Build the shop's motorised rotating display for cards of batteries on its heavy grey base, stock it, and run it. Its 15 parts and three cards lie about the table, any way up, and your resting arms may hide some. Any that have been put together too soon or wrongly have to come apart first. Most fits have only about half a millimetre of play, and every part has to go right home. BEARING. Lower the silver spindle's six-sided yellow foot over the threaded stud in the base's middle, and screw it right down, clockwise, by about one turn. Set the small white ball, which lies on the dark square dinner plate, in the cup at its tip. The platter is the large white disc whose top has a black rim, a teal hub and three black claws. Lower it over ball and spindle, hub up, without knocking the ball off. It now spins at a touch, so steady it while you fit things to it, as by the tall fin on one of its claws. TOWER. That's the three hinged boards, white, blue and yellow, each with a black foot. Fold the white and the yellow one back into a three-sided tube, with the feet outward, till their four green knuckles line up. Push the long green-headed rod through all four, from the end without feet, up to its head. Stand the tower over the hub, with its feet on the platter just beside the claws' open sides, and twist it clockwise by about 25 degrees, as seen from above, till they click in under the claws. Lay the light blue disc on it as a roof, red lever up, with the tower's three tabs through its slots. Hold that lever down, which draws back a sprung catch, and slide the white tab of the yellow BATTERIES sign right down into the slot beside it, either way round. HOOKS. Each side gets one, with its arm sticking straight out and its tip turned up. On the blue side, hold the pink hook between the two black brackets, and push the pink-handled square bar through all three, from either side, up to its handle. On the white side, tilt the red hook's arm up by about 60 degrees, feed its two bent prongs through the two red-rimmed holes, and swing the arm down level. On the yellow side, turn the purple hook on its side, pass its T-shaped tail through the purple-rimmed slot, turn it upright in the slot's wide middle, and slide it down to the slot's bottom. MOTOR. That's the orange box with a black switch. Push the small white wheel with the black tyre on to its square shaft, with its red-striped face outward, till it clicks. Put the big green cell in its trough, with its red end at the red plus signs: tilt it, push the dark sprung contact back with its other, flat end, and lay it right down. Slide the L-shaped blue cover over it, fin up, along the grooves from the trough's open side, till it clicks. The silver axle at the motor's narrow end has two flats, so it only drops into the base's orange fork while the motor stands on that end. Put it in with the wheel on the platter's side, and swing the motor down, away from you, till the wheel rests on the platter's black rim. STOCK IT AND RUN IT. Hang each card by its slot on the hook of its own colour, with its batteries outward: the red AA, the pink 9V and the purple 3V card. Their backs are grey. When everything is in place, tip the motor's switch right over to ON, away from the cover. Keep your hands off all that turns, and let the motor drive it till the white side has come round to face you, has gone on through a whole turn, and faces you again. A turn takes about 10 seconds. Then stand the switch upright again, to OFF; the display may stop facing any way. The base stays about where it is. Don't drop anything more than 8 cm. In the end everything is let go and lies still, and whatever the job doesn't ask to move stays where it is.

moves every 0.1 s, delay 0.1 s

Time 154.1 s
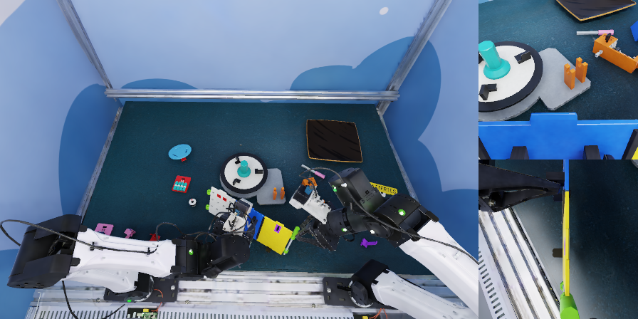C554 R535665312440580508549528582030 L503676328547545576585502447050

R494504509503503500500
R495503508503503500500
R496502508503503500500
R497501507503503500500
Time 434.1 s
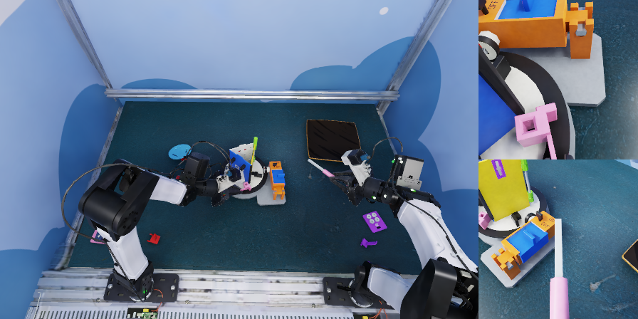C554 R567670356437549560570503571011 L500700360582555516514509401004

L501490495
L501489491
L500489488
L500494487497500501500
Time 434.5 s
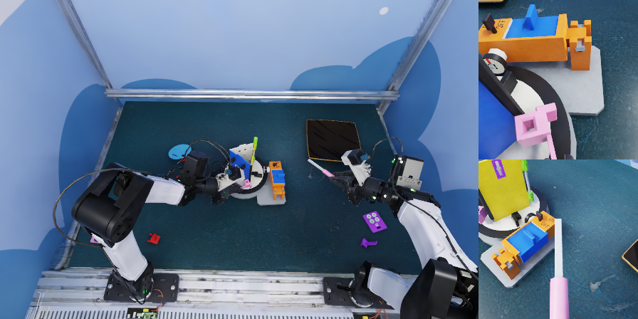C554 R567670356437549560570503571011 L501695360583552518514512402004

L499498488496500502500
L499503491496500502500
L498506494496499502500
L498507496497499502500
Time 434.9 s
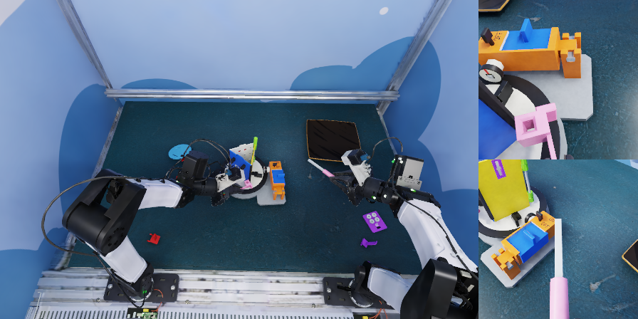C554 R567670356437549560570503571011 L501692357584552518514512402004

L499506496497500502500
L500504497498500502500
L500504497
L500503498
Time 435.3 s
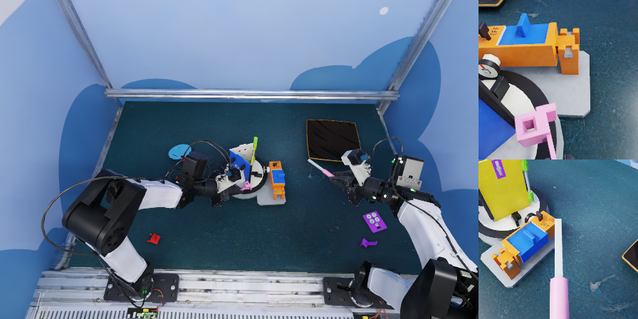C554 R567670356437549560570503571011 L501693357583553517514510401004

hold
hold
hold
hold
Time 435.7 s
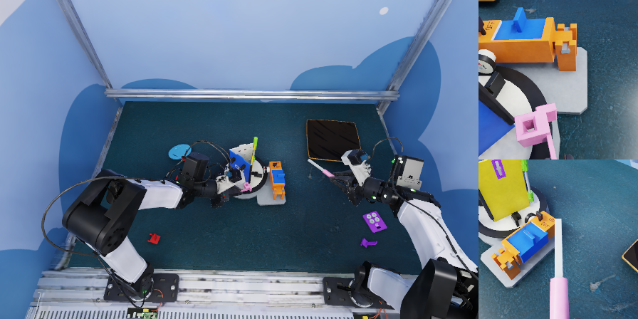C554 R567670356437549560570503571011 L500694356582554517514509401004

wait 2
L498498502500501501500
L495497502501501503500
L489495500501505508500
L484492498502508512500
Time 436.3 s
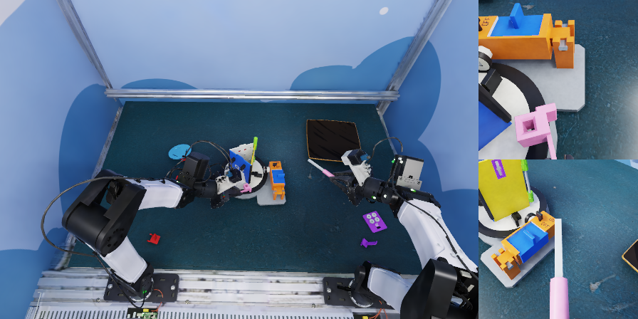C554 R567670356437549560570503571011 L500694356581556515513508401004

L476492495502512519500
L468496489501516526500
L459501481500520533500
L452505474498523538500
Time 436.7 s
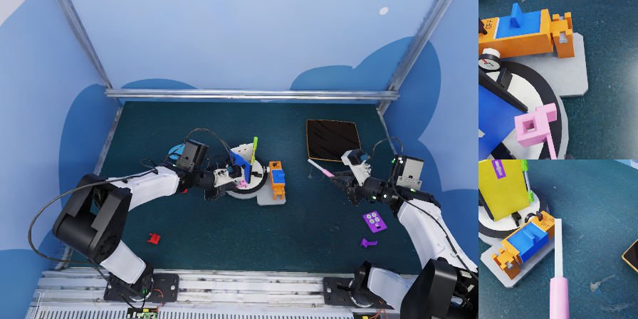C554 R567670356437549560570503571011 L496688357573568511500516401004

L446509468497525542500
L443511465496527545500
L440513464496528547500
L438515465496528548500
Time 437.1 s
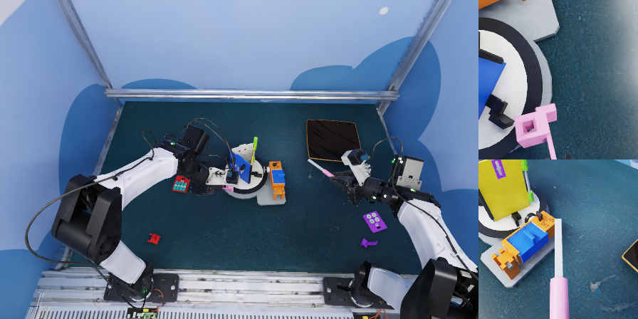C554 R567670356437549560570503571011 L484686354545589504474517405004

L437516467495528549500
L435515470495528550500
L435514474496528550500
L435512477497527549500
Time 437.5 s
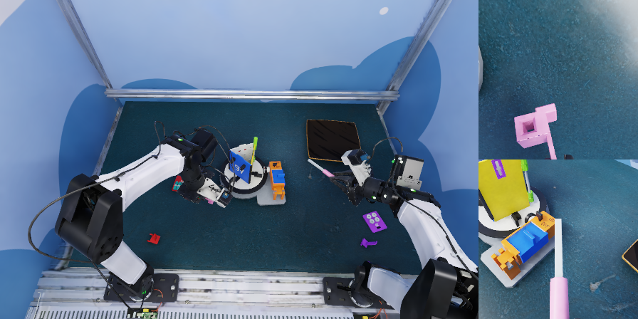C554 R567670356437549560570503571011 L469689347503600501445503416004

L436515478497526549500
L435518477497525549500
L441518480497523545500
L447516485497521541500
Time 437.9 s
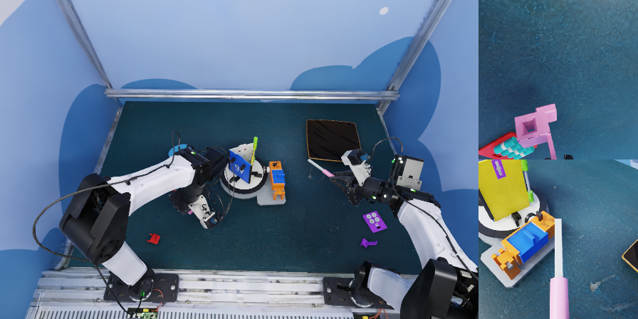C554 R567670356437549560570503571011 L454695342463593509430479432004

L460515492498516531500
L470516496498512523500
L480514499499507515500
L486513498498505511500
